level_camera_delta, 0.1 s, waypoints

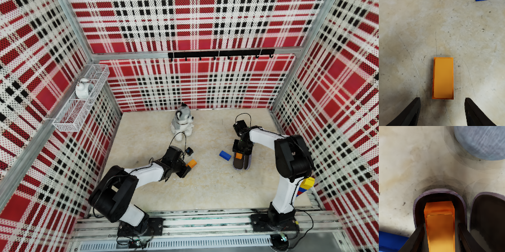R 285 851 509, 6 99 16, 94 0 -35, 40. L -36 834 414, 45 78 42, 69 -1 -72, 58. Camera 881, -1 76 65, 100 2 0

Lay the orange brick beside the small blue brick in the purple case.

R500500500500501500501 L512500511503500498499
